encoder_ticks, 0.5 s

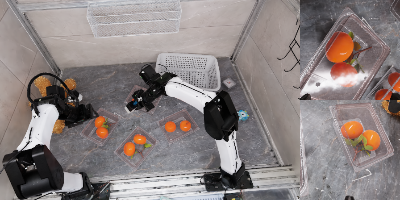R joints 39 119 100 -45 -41 -84, 311 87 157, -16 72 -67, 77 52 36, 0. L joints 12 82 62 -59 25 1, 290 290 148, 25 -38 -89, 8 -91 41, 81. Camera -126 24 889, 55 -2 -83, -7 -100 -2
2494,3408,3186,1534,1579,1088,0,2186,2976,2757,1373,2337,2064,81

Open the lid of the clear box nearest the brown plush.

2504,3585,3431,1475,1585,1100,0,2337,2785,2563,1411,2494,1918,88
